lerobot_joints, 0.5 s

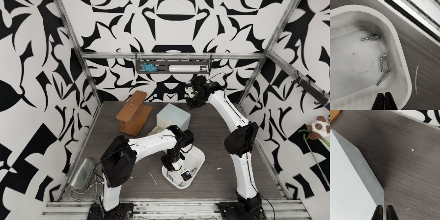R joints 23 130 141 -71 0 0, 499 -101 212, 44 17 -88, 37 -93 1, 3. L joints -56 109 87 -74 9 93, 164 21 98, -20 0 -98, -53 84 11, 0. Camera -120 75 820, 69 -2 -72, -1 -100 2
{"right_j1.pos": 23.2, "right_j2.pos": 130.2, "right_j3.pos": 140.6, "right_j4.pos": -71.4, "right_j5.pos": 0.2, "right_j6.pos": 0.3, "right_grip.pos": 4, "left_j1.pos": -55.6, "left_j2.pos": 108.7, "left_j3.pos": 87.3, "left_j4.pos": -74.4, "left_j5.pos": 9.3, "left_j6.pos": 93.1, "left_grip.pos": 0}

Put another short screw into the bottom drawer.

{"right_j1.pos": 23.2, "right_j2.pos": 130.2, "right_j3.pos": 140.6, "right_j4.pos": -71.4, "right_j5.pos": 0.2, "right_j6.pos": 0.3, "right_grip.pos": 3, "left_j1.pos": -56.0, "left_j2.pos": 109.6, "left_j3.pos": 80.0, "left_j4.pos": -65.7, "left_j5.pos": 9.8, "left_j6.pos": 88.8, "left_grip.pos": 18}
